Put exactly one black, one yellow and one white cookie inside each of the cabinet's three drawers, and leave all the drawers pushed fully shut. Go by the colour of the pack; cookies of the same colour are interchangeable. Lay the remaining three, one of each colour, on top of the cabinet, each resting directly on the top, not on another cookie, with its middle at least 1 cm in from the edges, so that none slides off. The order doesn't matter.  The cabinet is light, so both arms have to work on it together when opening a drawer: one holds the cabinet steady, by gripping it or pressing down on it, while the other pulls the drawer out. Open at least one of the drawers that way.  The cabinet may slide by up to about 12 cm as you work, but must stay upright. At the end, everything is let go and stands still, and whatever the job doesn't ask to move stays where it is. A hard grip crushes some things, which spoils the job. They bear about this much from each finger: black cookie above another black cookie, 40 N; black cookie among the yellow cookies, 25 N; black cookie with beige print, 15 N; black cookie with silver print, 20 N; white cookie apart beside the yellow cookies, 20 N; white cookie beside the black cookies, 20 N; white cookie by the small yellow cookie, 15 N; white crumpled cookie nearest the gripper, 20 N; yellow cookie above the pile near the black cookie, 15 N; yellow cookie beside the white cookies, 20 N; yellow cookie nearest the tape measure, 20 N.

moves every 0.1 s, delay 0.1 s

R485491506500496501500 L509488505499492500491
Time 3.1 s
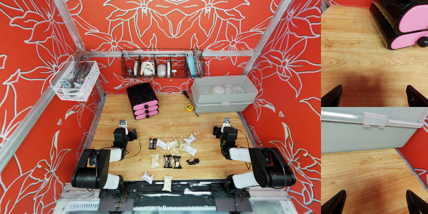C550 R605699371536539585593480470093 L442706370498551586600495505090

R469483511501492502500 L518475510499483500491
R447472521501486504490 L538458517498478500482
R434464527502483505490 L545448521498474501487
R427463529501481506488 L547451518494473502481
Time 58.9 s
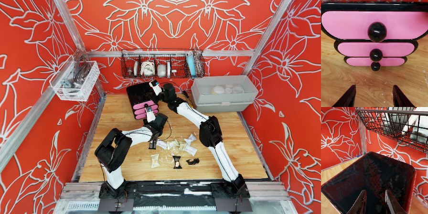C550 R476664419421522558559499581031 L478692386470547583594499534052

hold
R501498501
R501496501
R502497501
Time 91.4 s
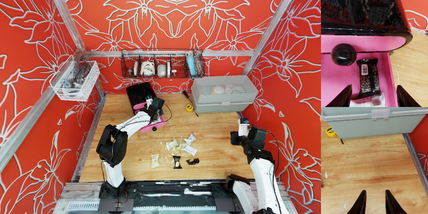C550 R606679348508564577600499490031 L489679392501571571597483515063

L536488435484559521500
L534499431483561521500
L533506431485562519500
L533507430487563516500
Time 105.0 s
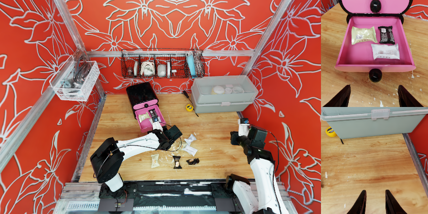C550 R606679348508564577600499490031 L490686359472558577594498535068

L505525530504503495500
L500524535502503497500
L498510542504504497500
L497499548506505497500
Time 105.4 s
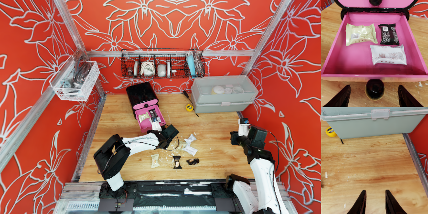C550 R606679348508564577600499490031 L486694369471555578593498536068

L494492558509505498500
L490489566512505499500
L487490569512505500500
L486490568511505501500
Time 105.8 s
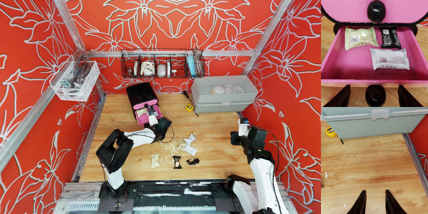C550 R606679348508564577600499490031 L479696384469550581593499537068

L490491557508505501500
L495490548506505499500
L499489539505505498500
L501491535503505497500
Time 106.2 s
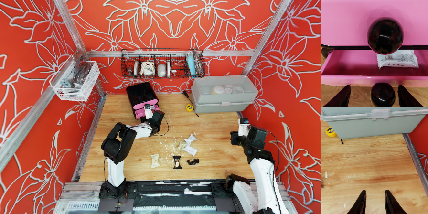C550 R606679348508564577600499490031 L473698397466547581593503537068

L501491532503504496500
L500490530504503496500
L502490523504503496500
L505490517504504496500
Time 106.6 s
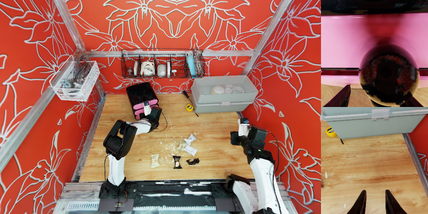C550 R606679348508564577600499490031 L470698403465548581593504537068

L507490513504504496500
L508489512504504495500
L508489512504503495500
L507489512504503495500
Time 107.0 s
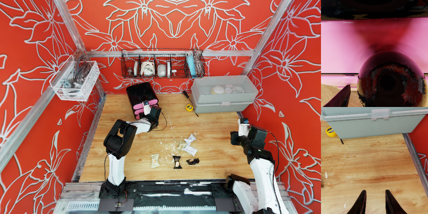C550 R606679348508564577600499490031 L471698404467548581593503536068

L506490511504503496500
L504493507504502497500
L503494506503501498500
L502495504503501498500
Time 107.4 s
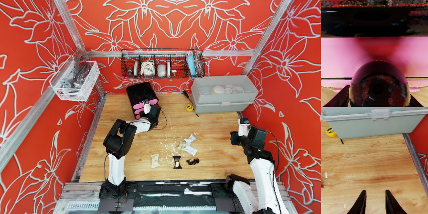C550 R606679348508564577600499490031 L472696406470547583594500535068

L501496503
L500497502
hold
hold
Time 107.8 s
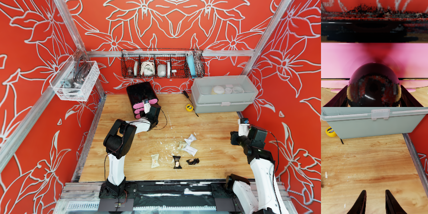C550 R606679348508564577600499490031 L472696407471546584594498534068

hold
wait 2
R487491512503501500500 L504494487502498499500
R475483523507501500500 L508488475505497498500
R452472537510497500500 L514491463511496498494
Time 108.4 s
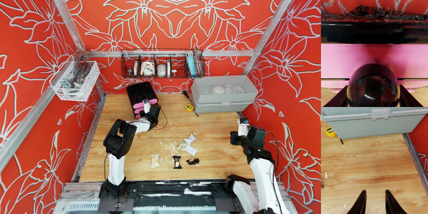C550 R601679350506564577600500493031 L472695406470545584594497535068

R441462547513497501500 L519494453516496498494
R434456552515495501500 L518504455516496501486
R432456552516495502500 L511513459515496503489
R431461550515494503500 L501513472508496504494
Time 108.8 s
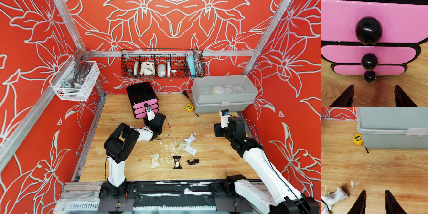C550 R576673364493560580600499509031 L480697392471534590594494533052

R429460550515493503500 L496517481500497506500
R426463551514492504500 L494514488496498506500
R424466550514490504500 L495512489495499505500
R423470548513489505500 L495513489495499505500
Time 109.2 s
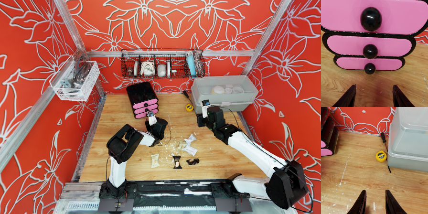C550 R551667378481553583597499523031 L480699390470530590594494534052

R422473547512488505500 L495513490495499505500
R420477547512487504500 L496513490495499505500
R418480545511486504500 L495513489495499505500
R417485543510484504500 L495513490495499505500
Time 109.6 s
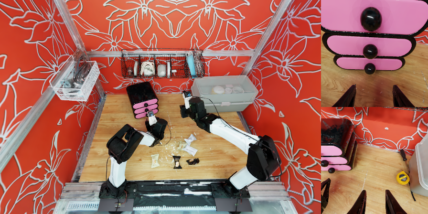C550 R523663395467545583593500537031 L480699390469531590594495534052

R416489542510483504500 L495512490496499504500
R416492542510483504500 L496509493497499503500
R415495540509482504500 L498505496
R419499536508483504500 L501502498
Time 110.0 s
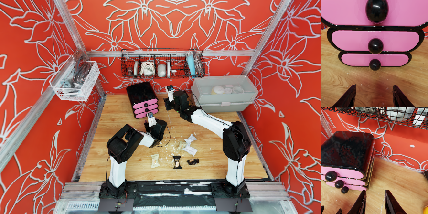C550 R497663411452536580586500551031 L478702388467533589594499535052

R425502531506483503500 L502501499
R440502525505487502500
R452503520504490501500
R471506510501494499500
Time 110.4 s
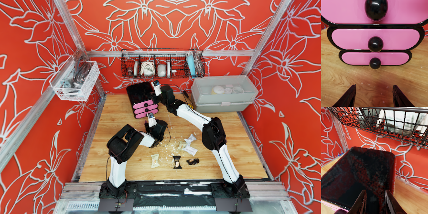C550 R480662420442528576580501560031 L478702388467533589594500535052

R483508502500496498500
R492511496498497497500
R493510495498498498500
R493508496
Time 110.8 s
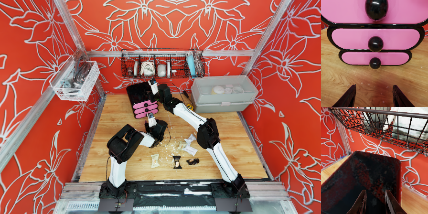C550 R478662422440528575579500562031 L478702388467533589594499535052

R493507496
R494506497
R495505498
R498504500
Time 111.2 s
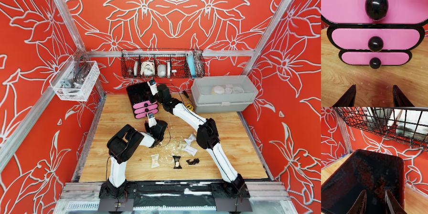C550 R476663421440529574578500563031 L478702388467533589594499535052

hold
hold
R501498501
R501498501
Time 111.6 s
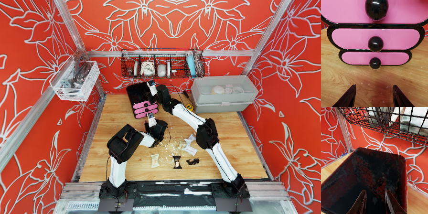C550 R476664421440529574578500563031 L478702388467533589594499535052

R501498501
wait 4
R501500501502500500500 L499498517509501499500
R501501502502500501500 L498497535518502497500
R501504502 L493509543515502501500
R501509502 L487514546510502503500
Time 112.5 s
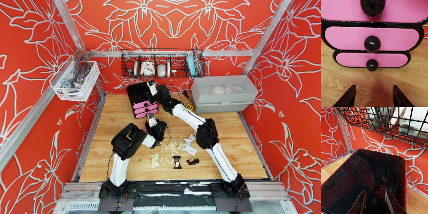C550 R475664421439528574577500563031 L477708393467526591594498535052

R501515501 L489503541506502502500
R501518500499500499500 L492497535503501501500
R501513500 L498493523
R501506500 L501494514
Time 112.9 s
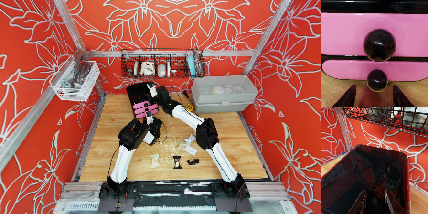C550 R475668421439530574577499563031 L473711403464522591593498537052

R501503500 L502498507499503501500
R501504500 L502500505499503501500
R501505500 L501500505
R500504499 L501500505
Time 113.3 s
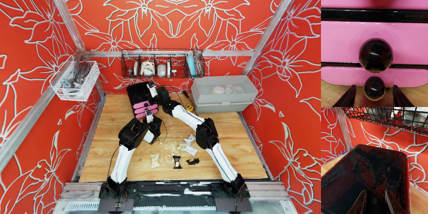C550 R475668421439529574577499563031 L473710404465522591593498536052

R500503499 L501499505
R501503499 L501499504
R502504499 L501499502
R501504499
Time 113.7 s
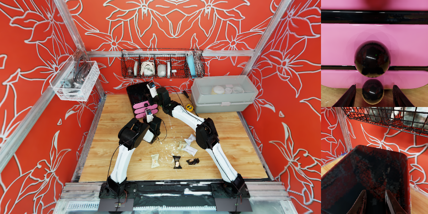C550 R475668421439527574577499564031 L473710405467522592594499534052

R501504498
R501504498
R501504498
R502514498497500498500 L499501501500500500495
R502523498496500497500 L498500503500500500495
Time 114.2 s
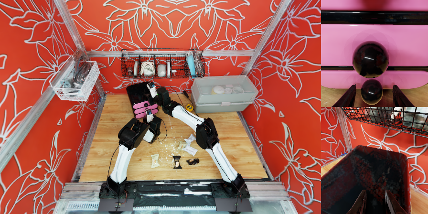C550 R475668421439527575577499564031 L473710405467522592594499534050

R504541496491500494500 L498500503500500500492
R505559494486500490500 L499499502500500500492
R505559494486500490500 L501499501500500500492
R504557494486500490500 L501499501500500500492
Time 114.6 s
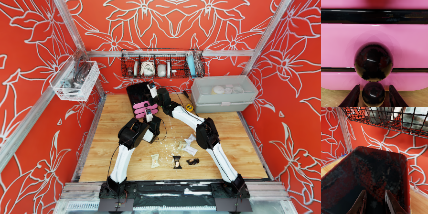C550 R475668421439525575577499564031 L473710406466523591594499535037

R504557494486501490500 L501499501500500500492
R504557494486501490500 L501500500500500500492
R505557495486501490500 L502500500500500500492
R506557496486501490500 L503500500500501499492
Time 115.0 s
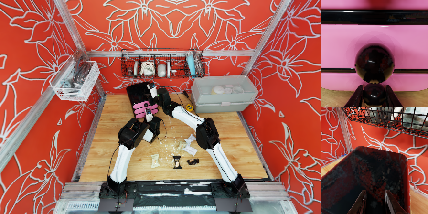C550 R475668421439525575577499564031 L472710406466523591594499535031

R505556495486501490500 L502500500500501499495
R504556495486501490500 L502500500500500499495
R506569492483501487500 L507494487499499496506
R509583490479501485500 L512488474498498492500
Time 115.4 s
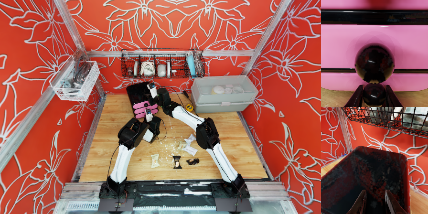C550 R475668421439525575577499564031 L472710406466523591594499535031

R509581490480501485500 L515490456492498490500
R509580491480501485500 L520493441489498488500
R508580491480501485500 L522495436487498488500
R508579491480501486500 L522498435486497488500
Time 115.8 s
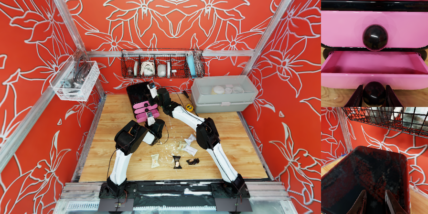C550 R476668421439525575577498564031 L478711391467536587593499536031

R508579491480501486500 L521500435485497489500
R507579491480501486500 L520502433484498490500
R507579491480501486500 L517503440485499493500
R507579491480501486500 L513504448486499495500
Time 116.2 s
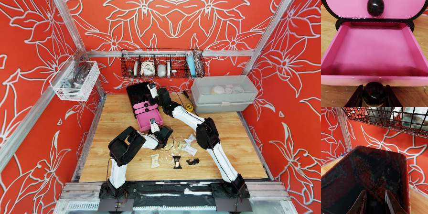C550 R476668421439526575577498564031 L485711373470551581593498536031

R504548496488501492500 L508504468490500497500
R500516501496501499500 L504503482493501499500
R500500501497501499500 L500502490495501499521
R500483501 L500502492496501499521
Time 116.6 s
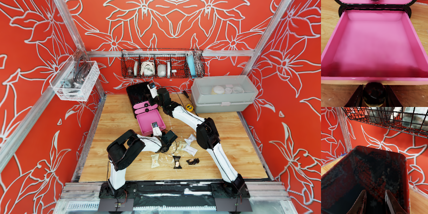C550 R476668421439526575577498564031 L488712367471556577593499536038

R500485500497501499500 L499499493498501499513
R499484502 L498496496
R499484503502501503500 L497495497
R499482504504501504500 L497495497
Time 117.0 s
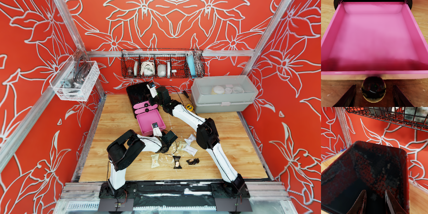C550 R476669420440534573577499564031 L489713366472559576594499535051

R498482504504500504500 L497495497
R497482504504500504500 L497495497
R497482503504500504500 L496497498
R497483502504500504500 L496499499
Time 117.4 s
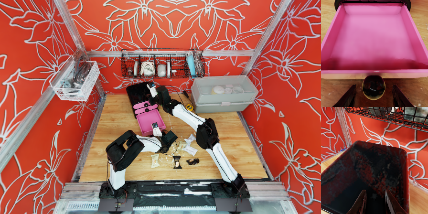C550 R476668420440533573577499563031 L489712365473559576594498535051

R498487502504500503500 L497500499
R499488502504500503500
R499489502503500503500
R499491501503500502500
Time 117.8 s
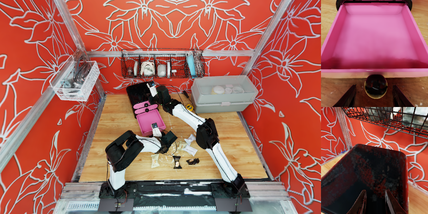C550 R476666421440530574577499563031 L488712365472559576594499535051

R499494500
R500496500
hold
hold
